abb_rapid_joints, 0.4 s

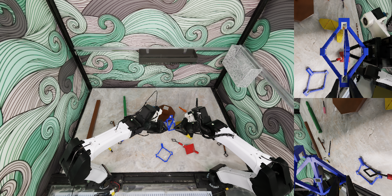R joints 24 68 48 -33 -28 60, 247 -107 155, 30 65 -70, -32 -63 -71, 11. L joints -46 82 62 -23 24 -44, 224 -33 194, 16 -76 -63, -30 -65 70, 18. Camera -135 75 876, 65 -1 -76, -1 -100 1
T_ROB_R: MoveAbsJ [24.0,68.3,47.5,-32.5,-28.4,60.2], vmax, fine, tool0;
T_ROB_R: g_MoveTo 11.4;
T_ROB_L: MoveAbsJ [-46.3,82.0,61.7,-23.4,24.1,-44.3], vmax, fine, tool0;
T_ROB_L: g_MoveTo 17.6;

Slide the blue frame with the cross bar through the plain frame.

T_ROB_R: MoveAbsJ [24.2,69.7,49.0,-33.6,-28.8,59.5], vmax, fine, tool0;
T_ROB_R: g_MoveTo 0.0;
T_ROB_L: g_MoveTo 0.0;
